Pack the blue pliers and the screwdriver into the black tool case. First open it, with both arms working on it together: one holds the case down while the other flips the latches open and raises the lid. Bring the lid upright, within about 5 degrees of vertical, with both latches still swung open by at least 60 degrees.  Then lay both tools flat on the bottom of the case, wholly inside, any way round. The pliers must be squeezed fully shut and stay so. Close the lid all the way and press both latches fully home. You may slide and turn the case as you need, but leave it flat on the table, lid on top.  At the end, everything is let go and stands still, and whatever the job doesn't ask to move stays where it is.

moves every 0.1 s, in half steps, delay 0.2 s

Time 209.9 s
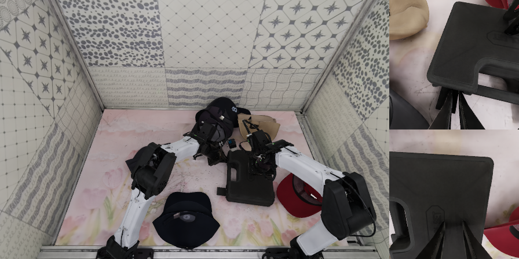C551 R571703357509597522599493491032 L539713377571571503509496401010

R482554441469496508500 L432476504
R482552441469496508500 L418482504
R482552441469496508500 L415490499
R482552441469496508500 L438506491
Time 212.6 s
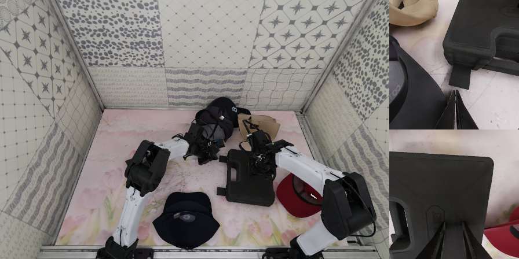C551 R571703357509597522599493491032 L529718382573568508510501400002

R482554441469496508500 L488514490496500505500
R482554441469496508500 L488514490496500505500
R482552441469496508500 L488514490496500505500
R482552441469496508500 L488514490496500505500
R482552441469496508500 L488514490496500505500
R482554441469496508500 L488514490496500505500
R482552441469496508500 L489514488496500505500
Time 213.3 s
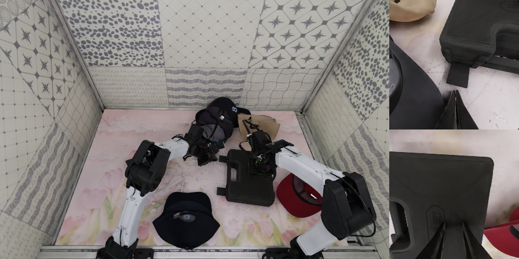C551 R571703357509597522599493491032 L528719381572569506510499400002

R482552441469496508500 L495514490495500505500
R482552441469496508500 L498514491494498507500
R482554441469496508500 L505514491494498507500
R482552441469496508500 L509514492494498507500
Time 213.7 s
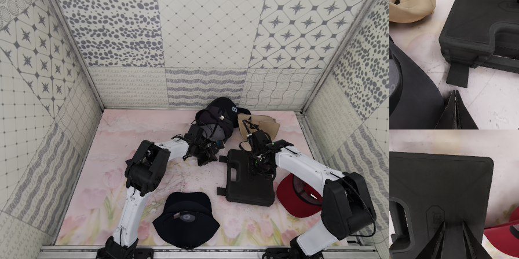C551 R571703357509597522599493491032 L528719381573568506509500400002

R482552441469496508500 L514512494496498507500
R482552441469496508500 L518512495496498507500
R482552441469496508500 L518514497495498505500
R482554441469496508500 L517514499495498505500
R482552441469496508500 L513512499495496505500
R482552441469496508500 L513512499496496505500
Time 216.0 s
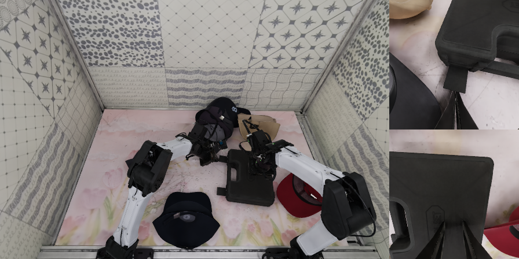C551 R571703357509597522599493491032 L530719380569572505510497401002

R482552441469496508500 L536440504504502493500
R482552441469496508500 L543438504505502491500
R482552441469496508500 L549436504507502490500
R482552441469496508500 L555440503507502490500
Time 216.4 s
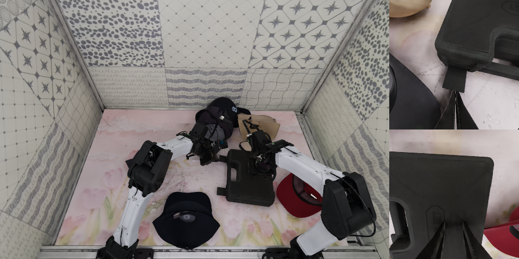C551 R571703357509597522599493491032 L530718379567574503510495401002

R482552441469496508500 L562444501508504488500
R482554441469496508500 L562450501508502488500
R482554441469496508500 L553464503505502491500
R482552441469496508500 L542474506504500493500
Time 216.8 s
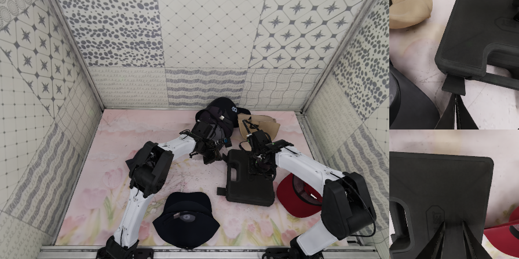C551 R571703357509597522599493491032 L534714379568573503509496401002

R482552441469496508500 L537476510504498493500
R482554441469496508500 L537476508504498493500
R482552441469496508500 L540476507504498493500
R482554441469496508500 L540476507506500493500
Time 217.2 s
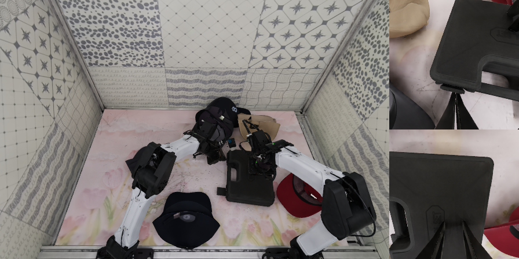C551 R571703357509597522599493491032 L538714378568573503509496400002

R482552441469496508500 L538474507507500491500
R482552441469496508500 L536474506507502491500
R482552441469496508500 L536474504507502490500
R482554441469496508500 L538472505507502490500
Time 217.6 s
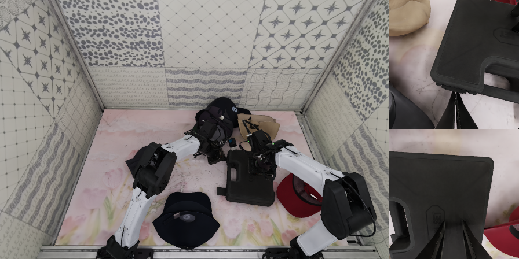C551 R571703357509597522599493491032 L538714378568574503510495401002

R482552441469496508500 L536474504507502490500
R482552441469496508500 L536474504507502490500
R482552441469496508500 L536474504507502490500
R482554441469496508500 L536474504507502490500
R482552441469496508500 L536474504509502490500
R482554441469496508500 L536474504509504490500
R482552441469496508500 L505472504509504490500
R482554441469496508500 L477472502509504490500
R482554441469496508500 L473472501509504490500
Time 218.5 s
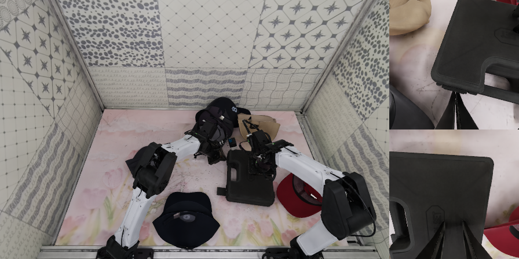C551 R571703357509597522599493491032 L538714378567574504511494401002

R482552441469496508500 L457462482509510492500
R482552441469496508500 L449442473512516489500
R482552441469496508500 L452436478513516489500
R482554441469496508500 L462440464513522489500
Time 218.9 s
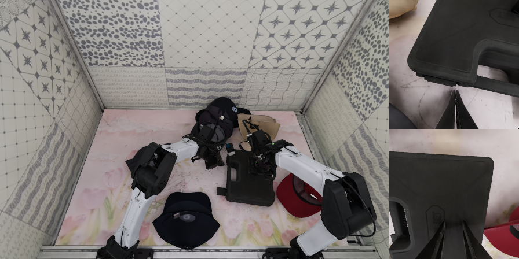C551 R571703357509597522599493491032 L535719373567574499507492401002

R482554441469496508500 L470452446511530491500
R482552441469496508500 L470464429506532493500
R482552441469496508500 L471466421505534495500
R482554441469496508500 L470464417505536495500
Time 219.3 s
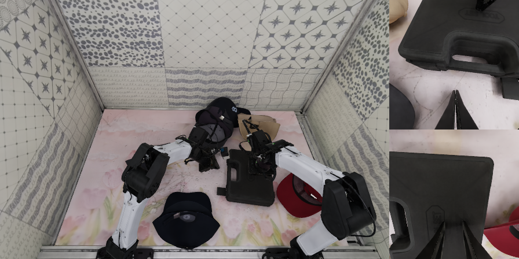C551 R571703357509597522599493491032 L529715366569572494497495400002

R482552441469496508500 L470464417505534495500
R482552441469496508500 L472470417504534495500
R482552441469496508500 L477476421504532495500
R482554441469496508500 L479480427504530495500
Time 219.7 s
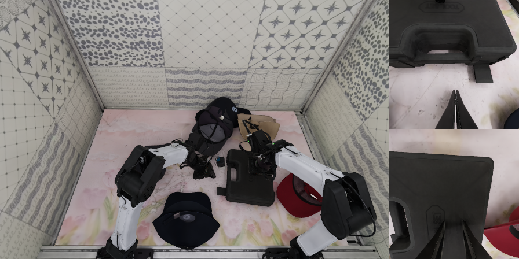C551 R571703357509597522599493491032 L524715355567573484482496402002

R482554441469496508500 L486478448502522494500
R482552441469496508500 L490486468502514494500
R482552441469496508500 L497492482502508494500
R482552441469496508500 L496494486502506494500
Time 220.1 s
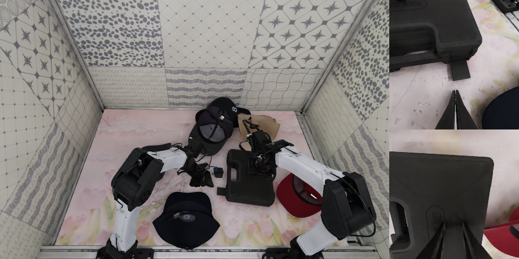C551 R571703357509597522599493491032 L522716346565573477470496405002

R482554441469496508500 L500496492502504494500
R482552441469496508500 L502498494502502494500
R482554441469496508500 L502502494
R482552441469496508500 L502508492
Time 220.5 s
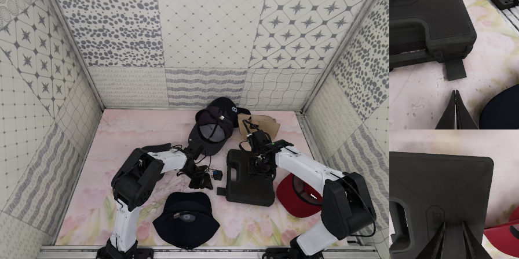C551 R571703357509597522599493491032 L521717344564572475467497406002

R482552441469496508500 L502510494
R482552441469496508500 L502512494
R482554441469496508500 L500514494
R482552441469496508500 L498510493
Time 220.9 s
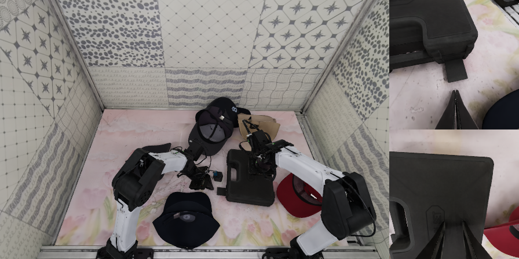C551 R571703357509597522599493491032 L522719344565572476467499406002

R482554441469496508500 L494510492
R482552441469496508500 L493510490
R482552441469496508500 L493510490495500503500
R482552441469496508500 L491510489495500503500
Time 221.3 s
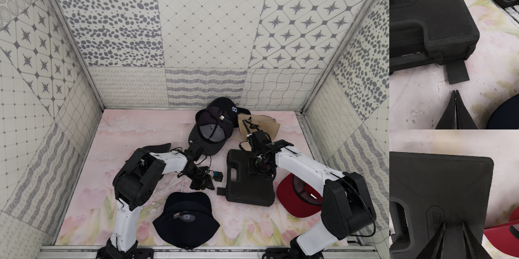C551 R571703357509597522599493491032 L523719344566571476466500406002

R482554441469496508500 L490510491495500505500
R482554441469496508500 L490510491495500505500
R482552441469496508500 L490510491495500505500
R482552441469496508500 L490510491495500505500
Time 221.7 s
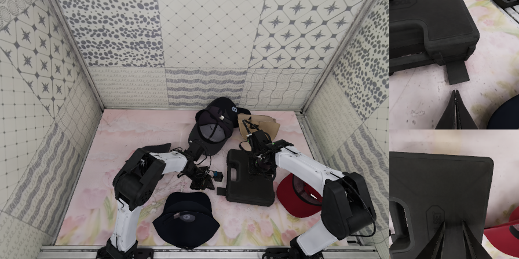C551 R571703357509597522599493491032 L523719344567570476466501406002

R482554441469496508500 L492508491495500505500
R482554441469496508500 L492510491495500505500
R482554441469496508500 L492508491495500503500
R482554441469496508500 L492508491495500503500
R482552441469496508500 L492508491495500503500
R482552441469496508500 L490510491495500505500
R482554441469496508500 L490510491495500505500
R482554441469496508500 L492508491495500503500
R482552441469496508500 L492508491495500503500
R482554441469496508500 L492508491495500503500
R482554441469496508500 L492508491495500503500
R482552441469496508500 L492508491495500503500
R482552441469496508500 L492508491495500503500
R482554441469496508500 L492508491495500503500
R482554441469496508500 L491508493495500503500
R482552441469496508500 L491508493
R482552441469496508500 L491508495
R482552441469496508500 L491508495
R482554441469496508500 L493508496
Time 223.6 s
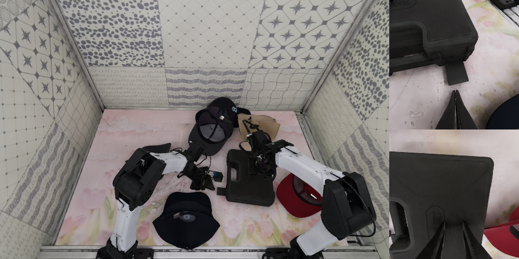C551 R571703357509597522599493491032 L523719343567570476466500406002

R482554441469496508500 L493508496
R482552441469496508500 L497508495
R482552441469496508500 L502510492496500505500
R482552441469496508500 L509510492496498505500
R482554441469496508500 L513510491498498506500
R482552441469496508500 L517510492498498506500
R482552441469496508500 L516510494500498506500
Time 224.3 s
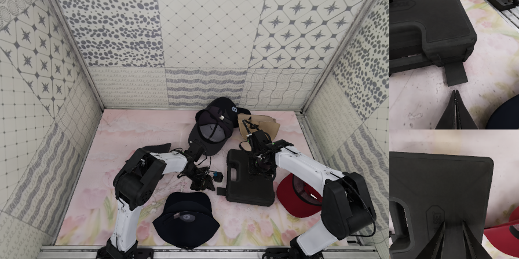C551 R571703357509597522599493491032 L524719343568569475465500406002

R482554441469496508500 L515512498500498506500
R482552441469496508500 L517512499500496506500
R482552441469496508500 L517512499502498507500
R482552441469496508500 L517512499502498507500
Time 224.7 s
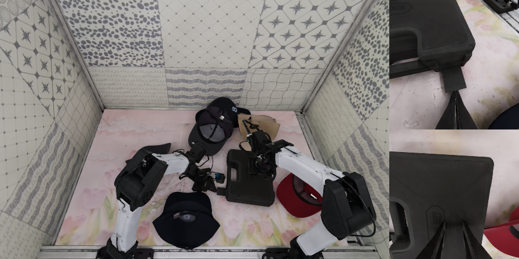C551 R571703357509597522599493491032 L525719341568569474465498406002

R482552441469496508500 L515512498502500507500
R482554441469496508500 L515512498502500507500
R482552441469496508500 L515512498504500507500
R482552441469496508500 L515512498505500505500
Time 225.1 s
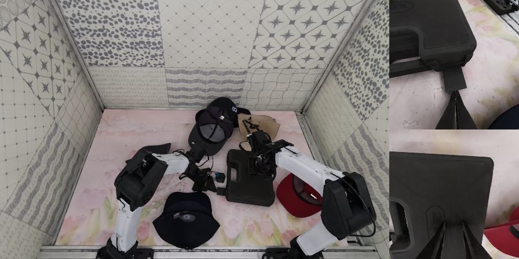C551 R571703357509597522599493491032 L525719341568569474467497406002

R482552441469496508500 L515512498505500505500
R482552441469496508500 L515512498505502505500
R482554441469496508500 L516508496505502505500
R482552441469496508500 L518504497505502505500
R482554441469496508500 L520500497505502505500
R482552441469496508500 L521496498505502505500
R482552441469496508500 L521488498505500505500
R482552441469496508500 L521480498
R482552441469496508500 L521474498
R482554441469496508500 L523466498
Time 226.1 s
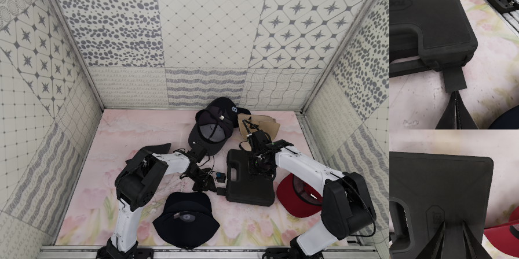C551 R571703357509597522599493491032 L525719341566570474467496406002

R482554441469496508500 L523458498505502497500
R482552441469496508500 L525450499505502495500
R482552441469496508500 L530444498505504495500
R482554441469496508500 L536436498506504493500
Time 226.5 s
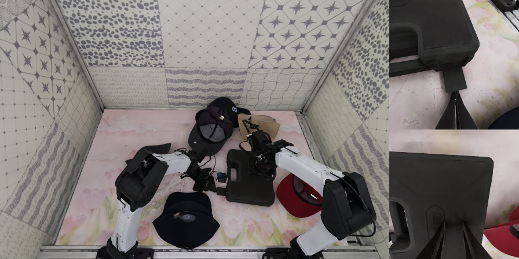C551 R571703357509597522599493491032 L525719341564572474468495406002

R482554441469496508500 L542430499507502491500
R482554441469496508500 L549428504508502488500
R482554441469496508500 L557426506509502484500
R482552441469496508500 L567426505510504480500
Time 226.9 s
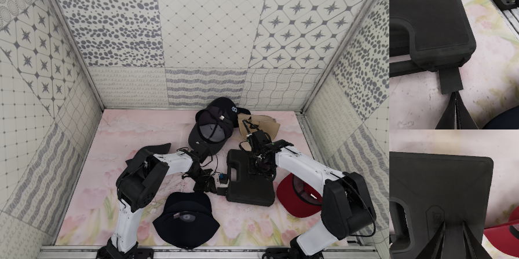C551 R571703357509597522599493491032 L525719340560575472468491406002

R482554441469496508500 L574428504510504478500
R479554442471496508500 L577430507511506476500
R479554442470496510500 L576432511512504474500
R477554441470496510500 L577434514512504472500
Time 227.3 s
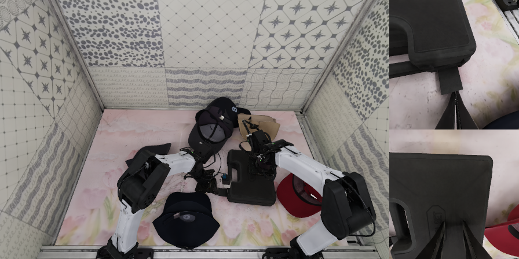C551 R572703357510597522599492491032 L526718338557577472469488406002

R477554443470496512500 L581438517513504470500
R475554443470496512500 L582440517515506471500
R475554443470496512500 L580440519515506469500
R475554443470496512500 L575438521515506469500
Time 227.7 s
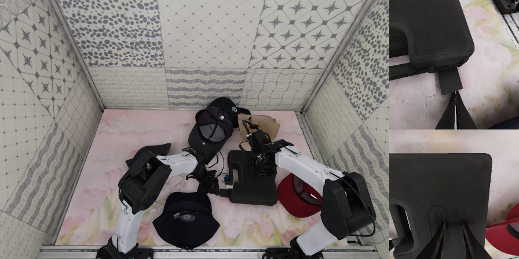C551 R572703357511597522599491491032 L528718337556578471470487406002

R473554442469496514500 L570436524515506469500
R473554442469496514500 L570436524517506469500
R473554442471496515500 L570438524518506468500
R473554442469496514500 L570438524518506468500
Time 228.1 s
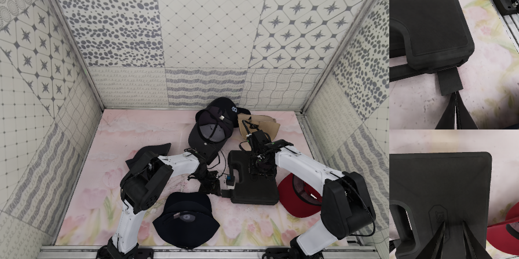C551 R572703357511597522599490491032 L529718337555578470470486406002

R473554442469496514500 L570436524518506468500
R473554442469496514500 L570436524518506468500
R473554442471496515500 L570436524518506468500
R473554442471496515500 L569434522518506468500
R473554442469496514500 L565432521518506468500
R473554442469496514500 L563430518518506468500
R473554442469496514500 L560430517518506468500
R473554442471496515500 L556428514518506468500
R473554442471496515500 L554426513518506468500
R473554442469496514500 L554426513518506468500
R473554442469496514500 L554424513518506468500
R473554442469496514500 L554424513517506469500
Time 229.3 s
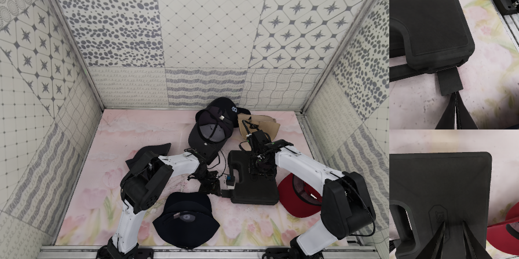C551 R572703357511597522599490491032 L529718337555578470470486406002

R473554442471496515500 L554424513517506469500
R473554442471496515500 L554424513517506469500
R473554442469496514500 L554424513517506469500
R473554442469496514500 L554424513517506469500
R473554442469496514500 L554424513517506469500
R473554442471496515500 L552428513515506469500
R473554442471496515500 L550436514515504471500
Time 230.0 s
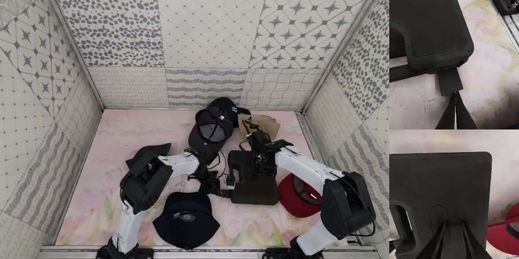C551 R572703357511597522599490491032 L530717337556578471469487406002

R473554442469496514500 L539450515511502476500
R473554442469496514500 L518470518508498488500
R473554442471496515500 L502480521504496495500
R473554442471496515500 L500482521505496497500
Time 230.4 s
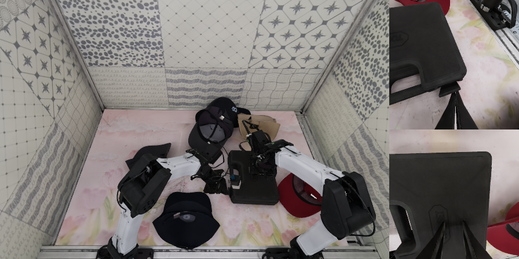C551 R572703357512597522599490491032 L536711336563572472464495407002

R473554442471496515500 L498484520505494497500
R473554442471496515500 L498484520505494497500
R473554442471496515500 L498484520505494497500
R473554442469496514500 L498484520504494499500
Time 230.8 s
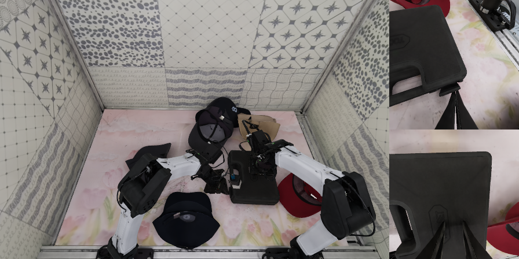C551 R572703357512597522599490491032 L536711336564571472464495407002

R473554442471496515500 L496486520504496499500
R473554442469496514500 L496486520504496499500
R473554442471496515500 L496486520504496499500
R473554442471496515500 L496486520504496499500
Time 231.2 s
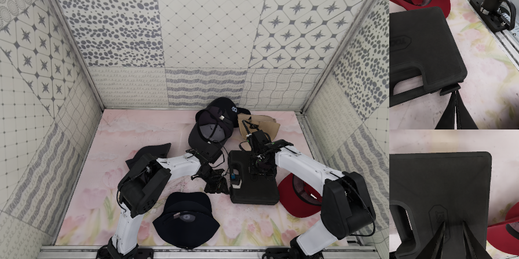C551 R572703357512597522599490491032 L537710336565571472464496407002

R473554442469496514500 L497486518
R473554442471496515500 L497486518
R473554442471496515500 L498488516
R473554442471496515500 L496490513
R473554442469496514500 L497492512
R473554442469496514500 L497492512
R473554442471496515500 L497492512
R473554442471496515500 L503492511
R473554442471496515500 L509494511
R473554442471496515500 L514494510
R473554442471496515500 L516498511
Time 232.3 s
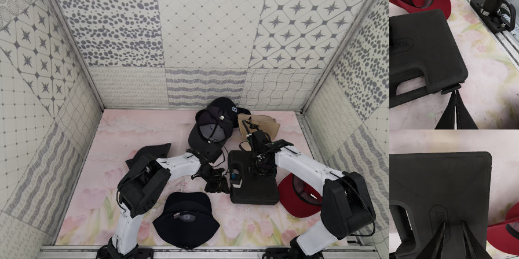C551 R572703357512597522599490491032 L537710336565571472464496407002

R473554442469496514500 L517504507
R473554442469496514500 L521508506
R473554442471496515500 L521508506
R473554442471496515500 L526508505
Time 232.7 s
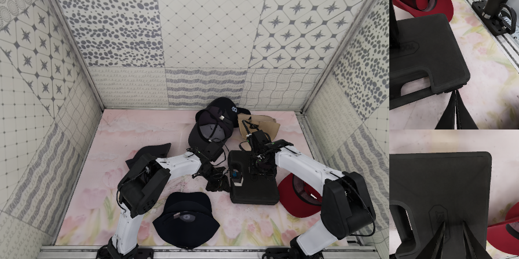C551 R572703357512597522599490491032 L538708337566571473466496406002

R473554442471496515500 L532508505
R473554442469496514500 L532510505
R473554442469496514500 L532510505
R473554442471496515500 L532510505505502495500
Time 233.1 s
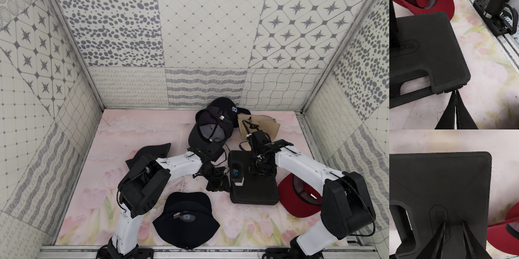C551 R572703357512597522599490491032 L538708337564572474467495406002

R473554442471496515500 L532510505505502495500
R473554442471496515500 L532510505505502495500
R473554442469496514500 L532510505505502495500
R473554442469496514500 L531510507505504495500
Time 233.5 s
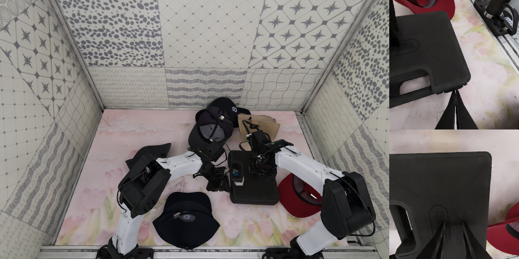C551 R572703357512597522599490491032 L538708337564572474468494406002

R473554442471496515500 L531510507505504495500
R473554442471496515500 L532510505508504494500
R473554442469496514500 L532510505508504494500
R473554442469496514500 L532510505508504494500
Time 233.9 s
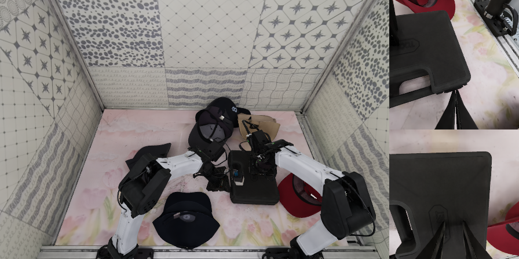C551 R572703357512597522599490491032 L538708337564572473468493406002

R473554442471496515500 L515504506508504494500
R473554442469496514500 L496496507508504494500
R473554442469496514500 L476486510507502496505
R473554442471496515500 L456478515507498496505
R479536457478496510500 L451466527507484506515
R486516469483498508500 L446464545504470516514
R492498483490498505500 L450470552501460527522
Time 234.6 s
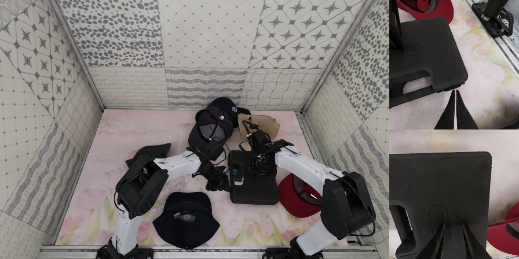C551 R572703357512597522599490491032 L537705337566571475467497406007

R497478495498500501500 L450478559498452535515
R497450497499500502515 L452482559498452535522
R495422503503500503515 L451486555498454535515
R495408505505500505507 L451490548499456533508
